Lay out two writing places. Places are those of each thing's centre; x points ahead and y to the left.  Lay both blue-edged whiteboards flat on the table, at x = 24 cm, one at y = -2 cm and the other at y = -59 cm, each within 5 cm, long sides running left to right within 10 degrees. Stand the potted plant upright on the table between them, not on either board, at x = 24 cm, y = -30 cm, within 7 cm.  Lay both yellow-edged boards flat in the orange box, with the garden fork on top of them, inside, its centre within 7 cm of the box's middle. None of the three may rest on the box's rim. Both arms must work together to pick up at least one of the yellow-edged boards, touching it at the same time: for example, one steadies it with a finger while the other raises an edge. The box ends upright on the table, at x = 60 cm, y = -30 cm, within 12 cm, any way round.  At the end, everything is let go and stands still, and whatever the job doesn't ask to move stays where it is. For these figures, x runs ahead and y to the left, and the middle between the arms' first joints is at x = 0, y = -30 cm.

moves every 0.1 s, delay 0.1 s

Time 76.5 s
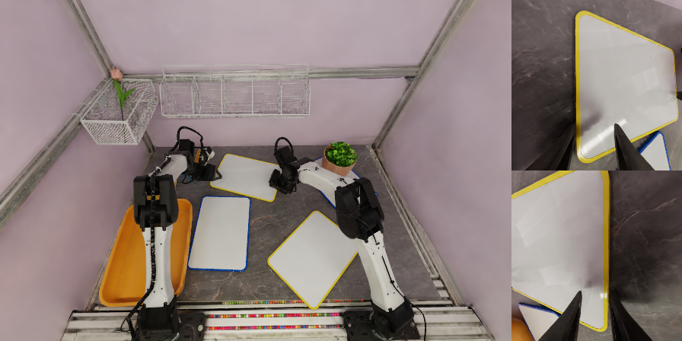C551 R519700386471591529588537472034 L455698400551580531585457470048

R485487499501498504500 L506510491496500501500
R485485499501498504500 L506510491496500501500
R485484499501498504500 L506510491495500501500
R485484499502497505500 L506510491495500501500
R485484500502497505500 L506510491495500501500
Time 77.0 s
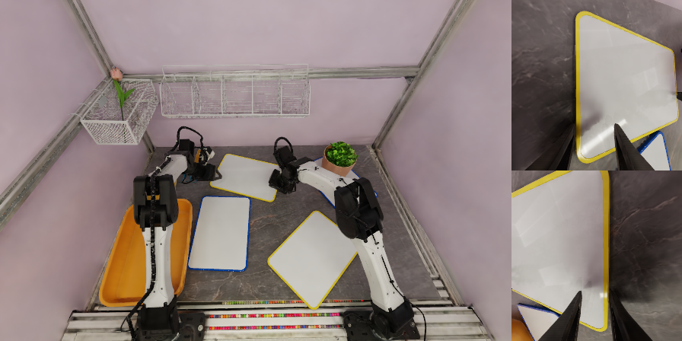C551 R519700386472592529589536471034 L455698400551580531585457470048

R485484500502498505500 L506510491496500501500
R485484500502498505500 L506510491495500502500
R485484500502498505500 L506510491495500501500
R486484501502497505500 L506510490495500501500
R487484502503498505500 L506510490495500501500
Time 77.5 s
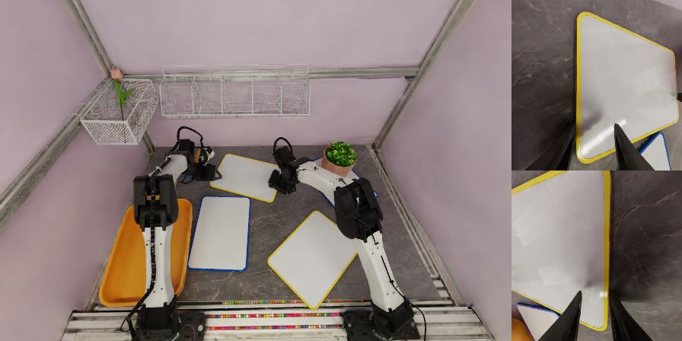C551 R519700385472592527589535471034 L454698400551580532585457470048

R488484505504498505500 L506511490495500501500
R490485507504499505500 L507511489495500501500
R491485508504499505500 L507510488494500501500
R493487507504499504500 L508510487494500500500
R495490506504499503500 L510510486493501499500
